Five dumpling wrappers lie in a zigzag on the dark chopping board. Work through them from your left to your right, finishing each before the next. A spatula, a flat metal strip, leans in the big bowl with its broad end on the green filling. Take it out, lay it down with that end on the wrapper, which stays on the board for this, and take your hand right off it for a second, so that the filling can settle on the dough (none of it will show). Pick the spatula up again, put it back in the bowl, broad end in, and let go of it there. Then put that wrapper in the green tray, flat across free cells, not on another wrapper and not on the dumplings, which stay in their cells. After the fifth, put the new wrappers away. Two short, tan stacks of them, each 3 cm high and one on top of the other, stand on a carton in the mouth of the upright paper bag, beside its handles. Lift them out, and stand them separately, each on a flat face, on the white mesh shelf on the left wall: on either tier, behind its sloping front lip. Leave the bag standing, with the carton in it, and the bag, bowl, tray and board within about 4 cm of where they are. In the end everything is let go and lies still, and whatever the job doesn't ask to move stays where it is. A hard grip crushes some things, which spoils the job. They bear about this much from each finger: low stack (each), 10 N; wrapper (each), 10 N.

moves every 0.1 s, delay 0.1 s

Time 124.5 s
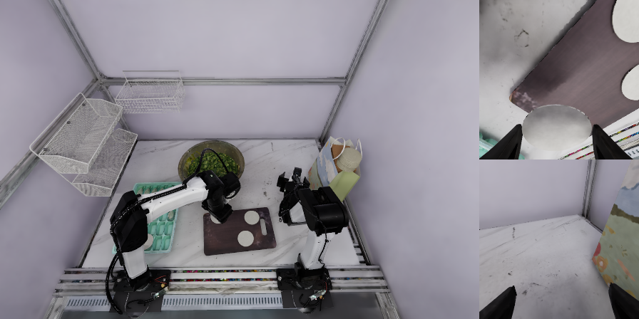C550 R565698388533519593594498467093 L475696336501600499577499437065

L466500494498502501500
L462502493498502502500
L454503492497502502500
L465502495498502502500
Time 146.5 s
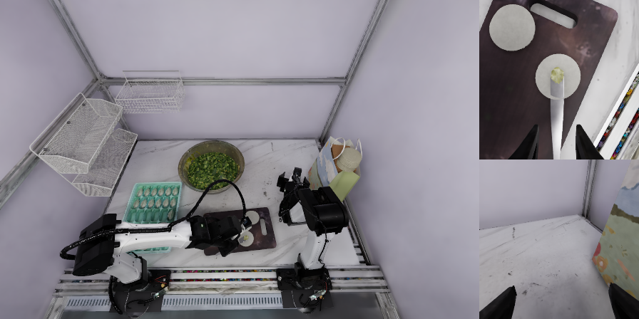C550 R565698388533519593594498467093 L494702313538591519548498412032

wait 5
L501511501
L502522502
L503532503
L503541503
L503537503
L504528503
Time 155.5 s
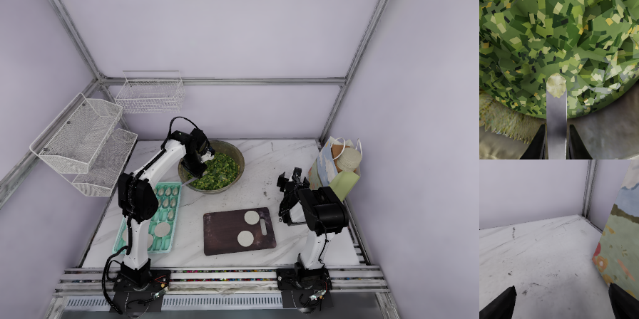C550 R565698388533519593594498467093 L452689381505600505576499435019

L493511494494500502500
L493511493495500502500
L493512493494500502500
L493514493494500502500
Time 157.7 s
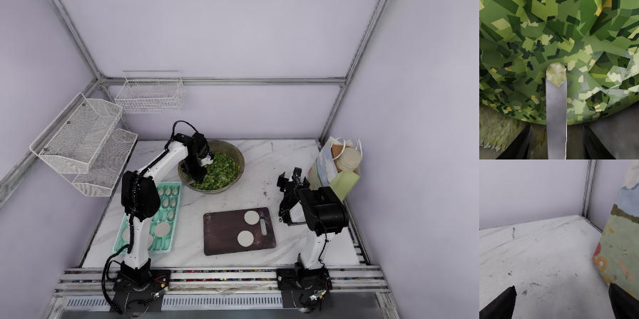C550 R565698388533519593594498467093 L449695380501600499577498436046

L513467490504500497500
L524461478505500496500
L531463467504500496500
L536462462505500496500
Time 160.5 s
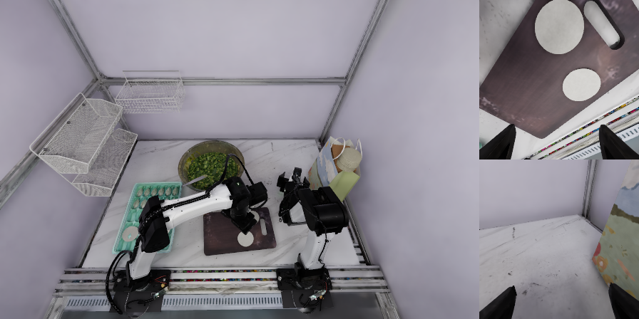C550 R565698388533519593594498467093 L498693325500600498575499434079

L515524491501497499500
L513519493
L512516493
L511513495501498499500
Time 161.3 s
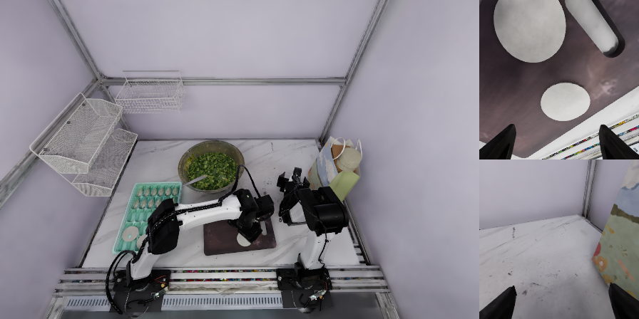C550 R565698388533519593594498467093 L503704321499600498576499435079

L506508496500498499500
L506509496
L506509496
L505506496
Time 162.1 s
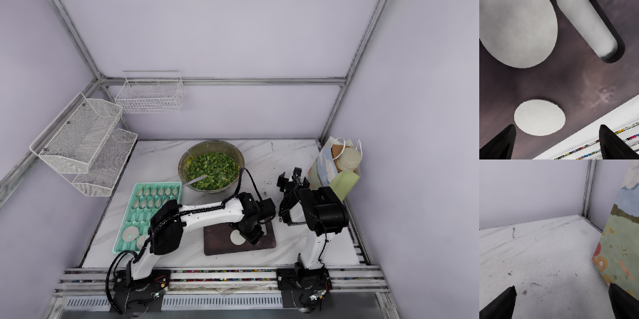C550 R565698388533519593594498467093 L504707320499600498576499436079

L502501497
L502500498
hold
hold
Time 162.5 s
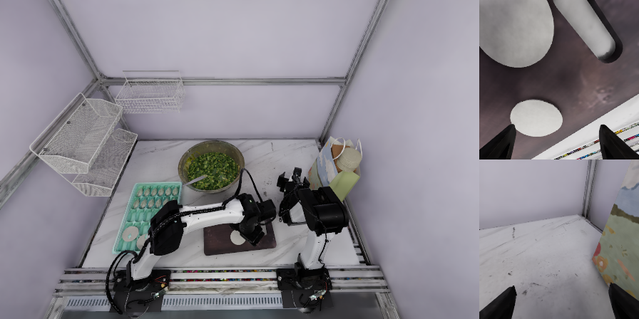C550 R565698388533519593594498467093 L505707319499600498577499436079

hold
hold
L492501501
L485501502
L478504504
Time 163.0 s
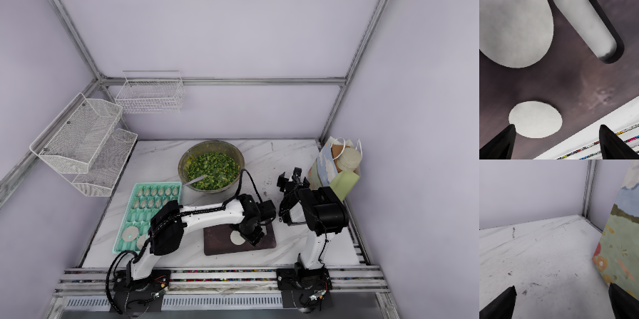C550 R565698388533519593594498467093 L503710319497600497577500436079

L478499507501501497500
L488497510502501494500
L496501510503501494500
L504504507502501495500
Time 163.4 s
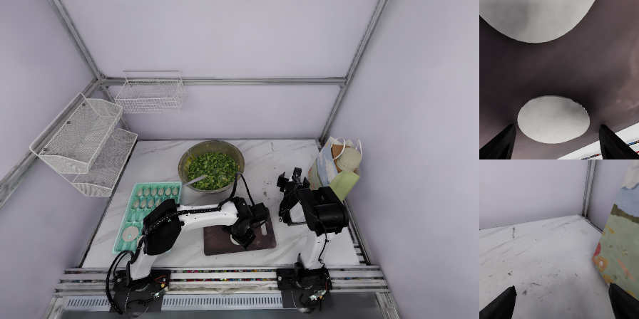C550 R565698388533519593594498467093 L496713319496600495577500437079

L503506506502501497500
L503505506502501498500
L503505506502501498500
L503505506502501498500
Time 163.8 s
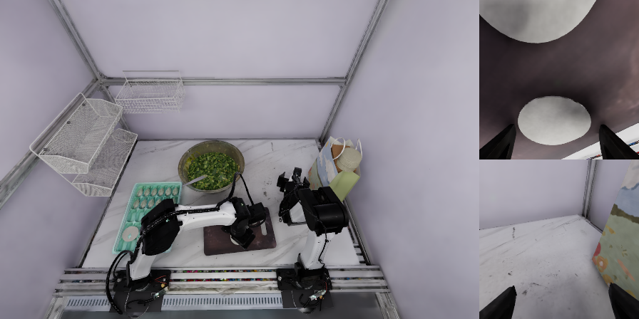C550 R565698388533519593594498467093 L496714319498600496577499436079

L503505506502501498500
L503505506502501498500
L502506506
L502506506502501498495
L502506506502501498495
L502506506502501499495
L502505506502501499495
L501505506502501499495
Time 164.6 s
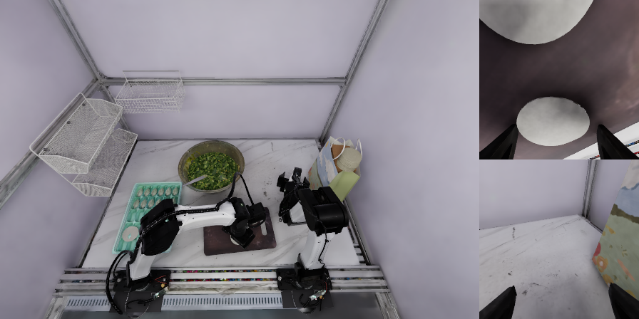C550 R565698388533519593594498467093 L497714319499600496577498436072

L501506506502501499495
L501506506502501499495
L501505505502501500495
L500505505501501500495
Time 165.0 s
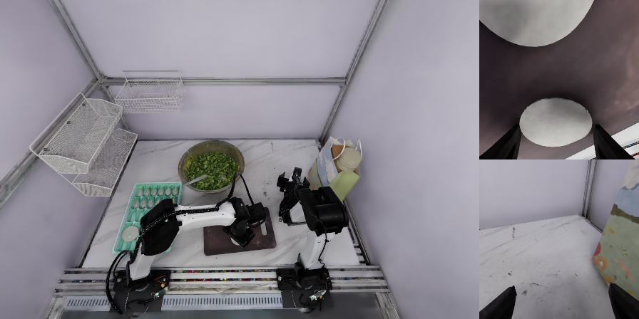C550 R565698388533519593594498467093 L497714319499600496577498436066

L500505505
L500505504
L500505504
L500505504
L500498504
L500490504
L500483504
L500476504
L501474505
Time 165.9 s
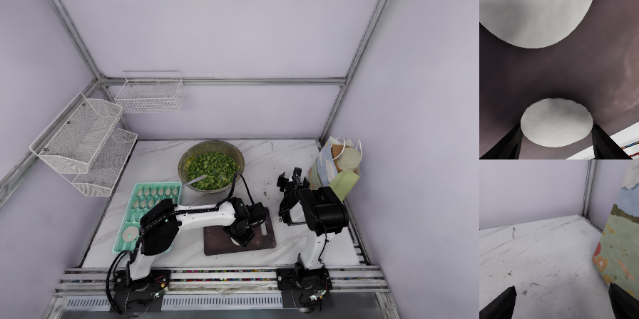C550 R565698388533519593594498467093 L497712319500600497576498435065

L500475504
L498480503
L497483503
L498485503
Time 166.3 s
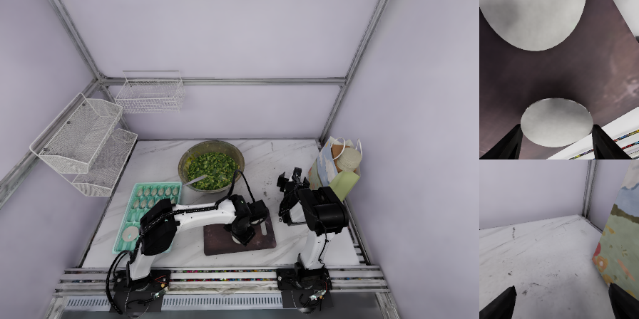C550 R565698388533519593594498467093 L498710320499600497576498435065

L498485503
L499485503
L500485504
L500487503
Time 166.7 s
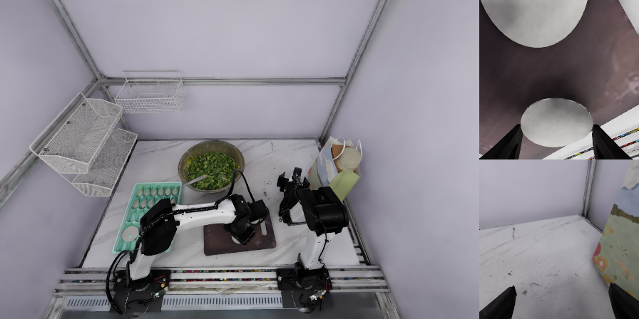C550 R565698388533519593594498467093 L498709320499600496576499435065

L499490502
L499493501
L500494501
L501494501
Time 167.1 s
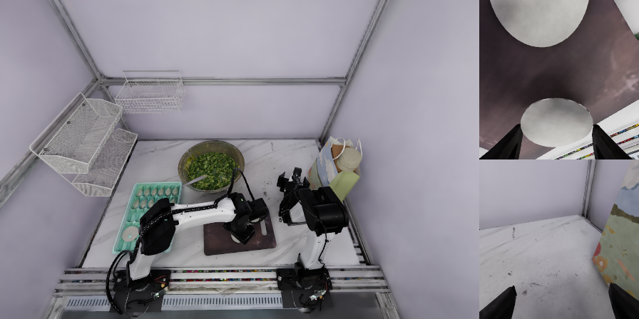C550 R565698388533519593594498467093 L497707320498600496576499435065

L501496502
L501498501
hold
hold
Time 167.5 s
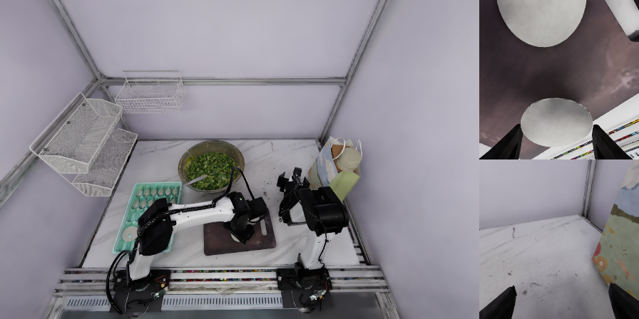C550 R565698388533519593594498467093 L497706320499600497576499435065

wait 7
L495494501
L490487502
L478478505500498500500
L467472507500497500500
L457473506500496501500
L452478504499496503500
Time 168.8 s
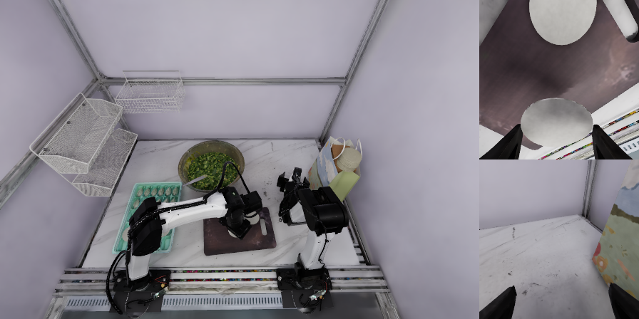C550 R565698388533519593594498467093 L491697324504600499579497438065

L452483503498496504500
L464492501497498505500
L464493501497498505500
L462492500497498504500
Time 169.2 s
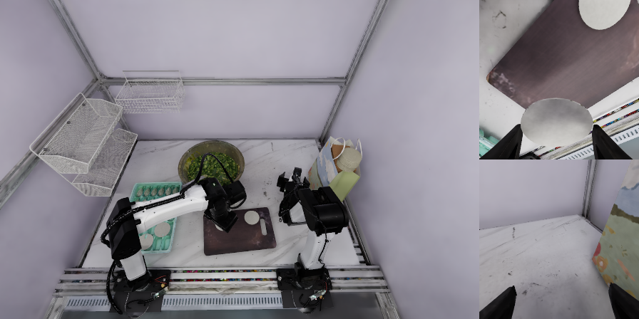C550 R565698388533519593594498467093 L480690326503600500582497442065

L455488502497497504500
L464490500498498503500
L464491500498499503500
L461495499497499504500
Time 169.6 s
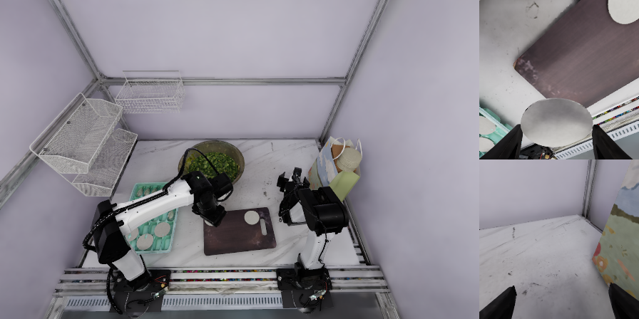C550 R565698388533519593594498467093 L470685329504600501584497446065

L455494501496498504500
L464495500496498504500
L464496499496499503500
L462499499496500504500
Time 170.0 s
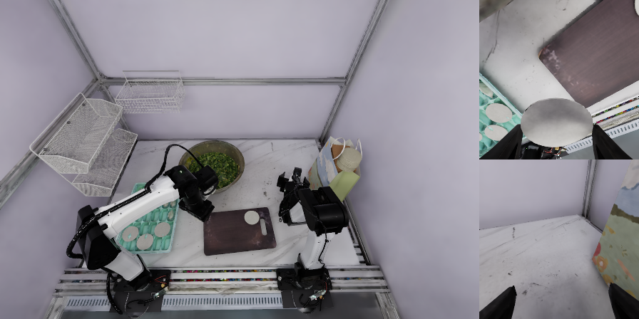C550 R565698388533519593594498467093 L459681331503600501586498450065

L455499501496499503500
L465499499496499503500
L465501498496500503500
L463504499496500503500
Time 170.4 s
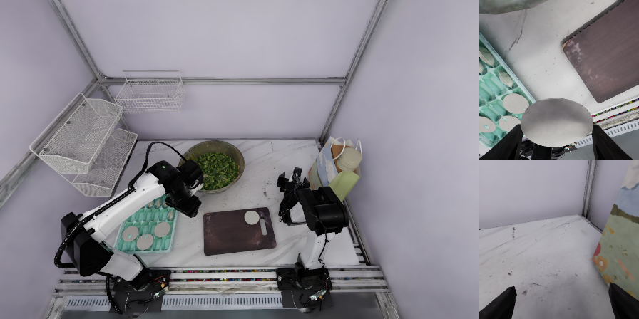C550 R565698388533519593594498467093 L447678333502600501589498454065

L456505501496499502500
L466504500496500502500
L468508500496501502500
L466512500496501502500
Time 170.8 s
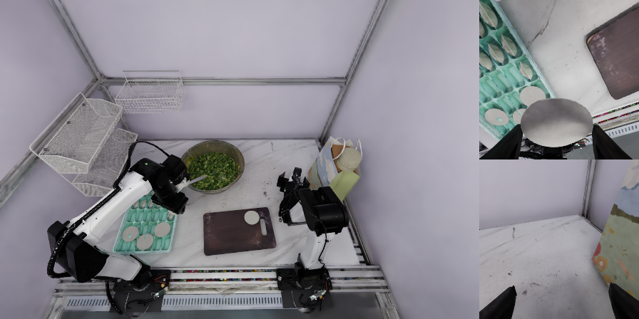C550 R565698388533519593594498467093 L435677336502600501590499457065

L459515502496499501500
L470512502
L474517503498501500500
L474524504498501500500
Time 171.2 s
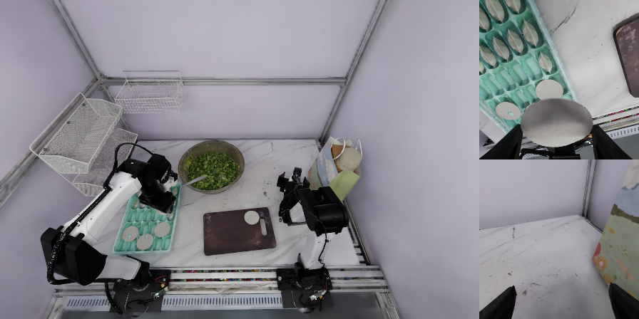C550 R565698388533519593594498467093 L424680337501600499592499462065

L467531505498499500500
L477524505
L482527506500501499500
L483532507500501499500
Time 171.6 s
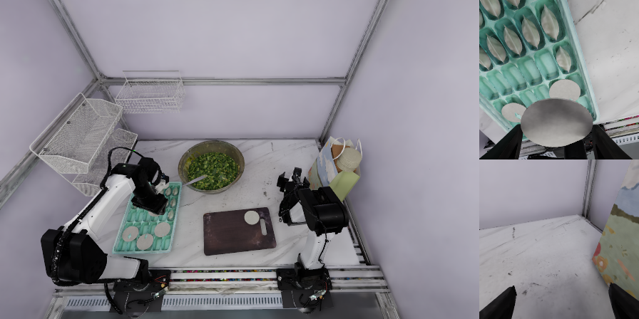C550 R565698388533519593594498467093 L414686338500600498594499465065

L478541506499499499500
L485532505
L489533507500500499500
L491535507
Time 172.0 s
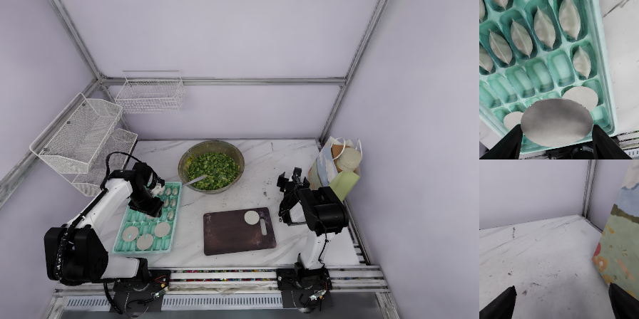C550 R565698388533519593594498467093 L408695339500600499595499468065

L489539504498499499500
L492531503
L494526504
L495523503
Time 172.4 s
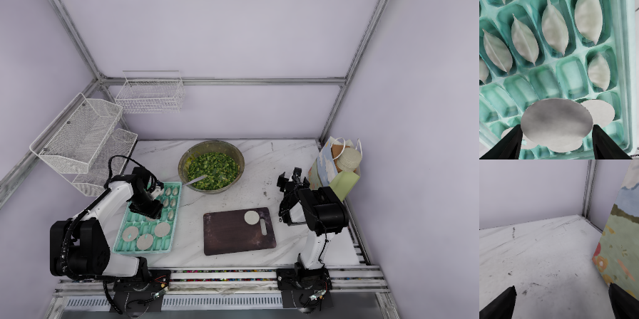C550 R565698388533519593594498467093 L405703341500600499595499469065

L495524500498500499500
L496523498
L497521498
L498519498
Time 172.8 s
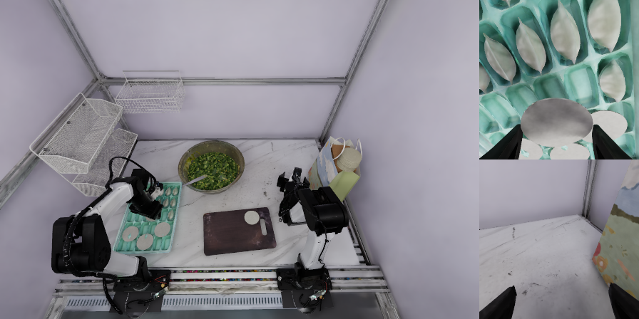C550 R565698388533519593594498467093 L403707342500600500595500470065

L498519497497500499500
L498519496497499499500
L498519496497499499500
L499516495497500499500
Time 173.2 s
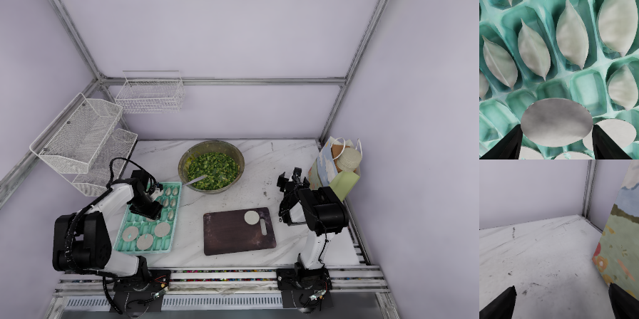C550 R565698388533519593594498467093 L402709342500600500596500471065

L500514495496500499500
L501512495496500499500
L501512494496500499500
L501511494496500498506
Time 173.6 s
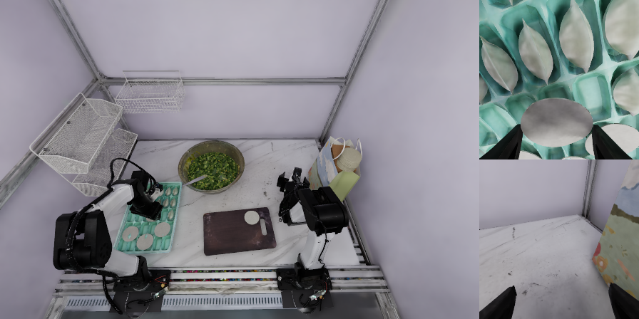C550 R565698388533519593594498467093 L402710343500600501596500471065

L501510494496500498506
L501509494496500499505
L502506495
L502503498
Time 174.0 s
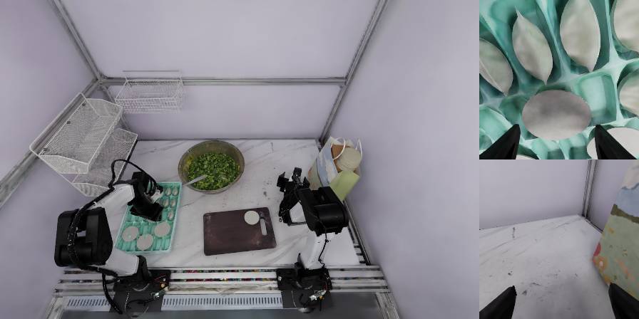C550 R565698388533519593594498467093 L402713341501600497596499471070

L502501499
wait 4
L500489500500501500500
L500478500500502500500
L506460506501504500500
L513445513503505499500
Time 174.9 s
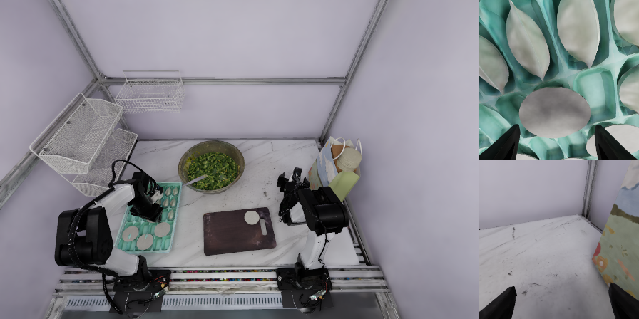C550 R565698388533519593594498467093 L402710341501600496596498470070

L524436520503509499495
L532435520502511499495
L538439520500512498495
L541446519497511498495
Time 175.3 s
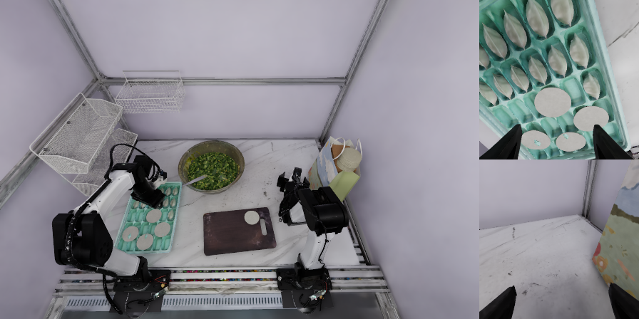C550 R565698388533519593594498467093 L411689352501600504591501458066

L538459517496508498495
L535468515497506498495
L531474513497505498495
L522481508498503499495
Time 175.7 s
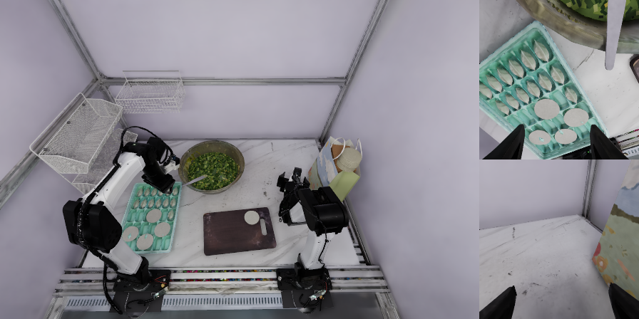C550 R565698388533519593594498467093 L421679360502600503586500449060

L524487512500503498495
L528492515500504498495
L535492522502505497495
L529493519502504497495
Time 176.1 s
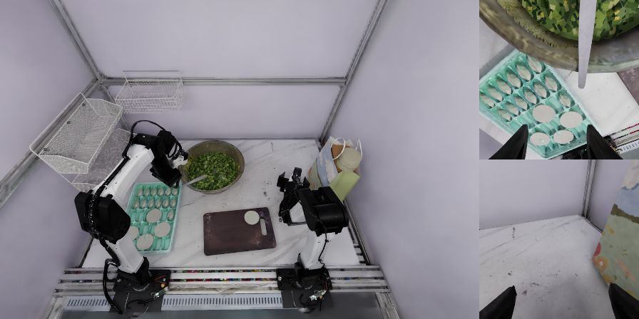C550 R565698388533519593594498467093 L431676366503600503582499442052

L526500517501503498495
L524504516501502498495
L526507518501503499495
L521505515501502498495
